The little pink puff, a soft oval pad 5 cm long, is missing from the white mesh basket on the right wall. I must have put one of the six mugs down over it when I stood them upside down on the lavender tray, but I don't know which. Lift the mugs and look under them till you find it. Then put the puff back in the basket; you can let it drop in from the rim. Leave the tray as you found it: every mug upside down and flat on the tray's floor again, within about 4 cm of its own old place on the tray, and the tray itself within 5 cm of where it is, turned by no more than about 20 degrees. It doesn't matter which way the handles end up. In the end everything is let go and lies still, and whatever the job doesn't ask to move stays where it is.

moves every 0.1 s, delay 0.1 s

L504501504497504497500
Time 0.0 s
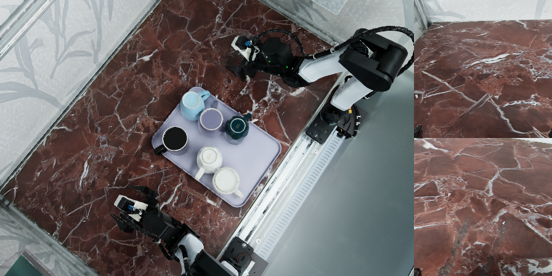C578 R521745374423545544547493588094 L433742252415533541546507589094

L509501508494508494500
L517495514487514491500
L522486520483520489500
L527480525478525487500
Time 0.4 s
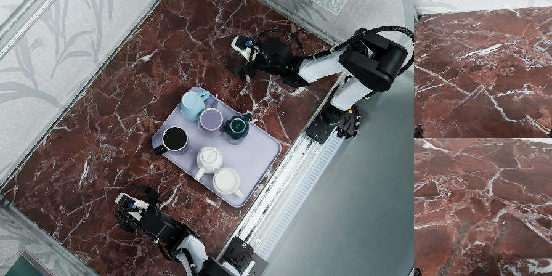C578 R521745374423545544547493588094 L436741254420540544552510585094

L535485526474529484500
L541496526469530481500
L545504524467530479500
L547505524467530480500
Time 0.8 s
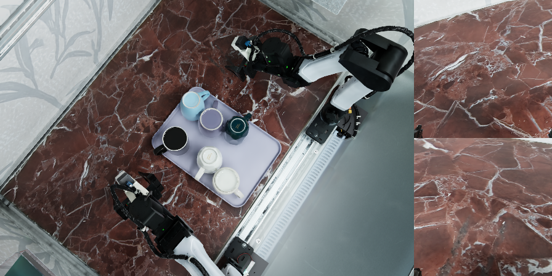C578 R521745374423545544547493588094 L442729265437556554573518566094

L547504523468530481500
L548505522469530481500
L548503522470529482500
L548502522471528483500
